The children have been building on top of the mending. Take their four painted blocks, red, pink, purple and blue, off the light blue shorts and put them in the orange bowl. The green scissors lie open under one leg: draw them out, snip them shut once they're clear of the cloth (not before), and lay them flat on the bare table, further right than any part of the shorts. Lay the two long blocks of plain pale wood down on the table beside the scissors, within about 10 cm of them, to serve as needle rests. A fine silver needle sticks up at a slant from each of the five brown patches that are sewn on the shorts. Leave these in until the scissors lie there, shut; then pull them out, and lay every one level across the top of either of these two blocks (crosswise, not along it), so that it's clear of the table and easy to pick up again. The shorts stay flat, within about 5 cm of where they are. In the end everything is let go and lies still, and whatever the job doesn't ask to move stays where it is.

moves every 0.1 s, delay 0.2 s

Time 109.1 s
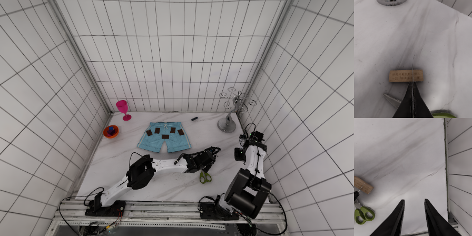C548 R594694345510595529599495485038 L549713349550573547569499428000

L502499504
L502500504
L501500504
L501500503
L500501502
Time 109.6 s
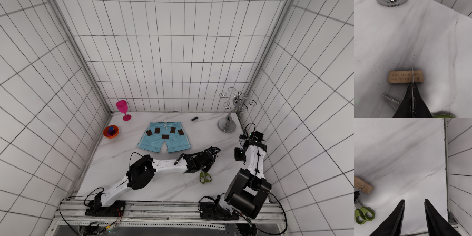C548 R594694345510595529599495485038 L549713349551571548569499428000

L500500502
hold
hold
hold
L500500500500500500514
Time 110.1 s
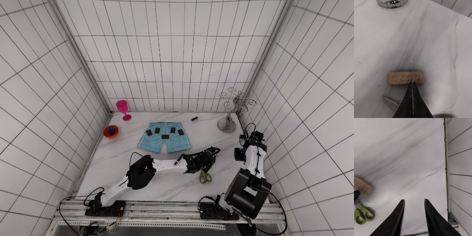C548 R594694345510595529599495485038 L549713350551571549569500428000

L500500500500500500510
L500500500500500500507
hold
hold
hold
